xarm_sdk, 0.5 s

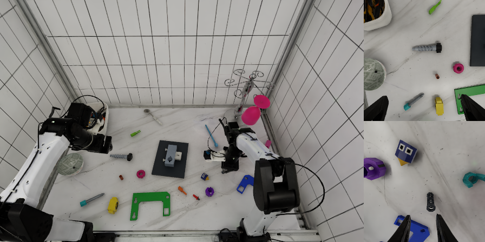R 288 -259 77, -1 11 -99, 99 -16 -3, 36. L 304 274 231, 34 -4 -94, -13 -99 -1, 94. Camera -126 -65 893, 65 0 -76, 0 -100 -1
right.set_servo_cartesian([288.0, -259.4, 77.4, -178.2, -6.1, 80.6])
right.set_gripper_position(325)
left.set_servo_cartesian([303.9, 274.3, 231.5, -179.6, -19.8, -7.6])
left.set_gripper_position(850)

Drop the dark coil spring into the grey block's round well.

right.set_servo_cartesian([297.7, -269.5, 85.4, -179.6, -9.9, 84.6])
right.set_gripper_position(333)
left.set_servo_cartesian([303.9, 274.4, 231.5, -179.6, -19.8, -7.6])
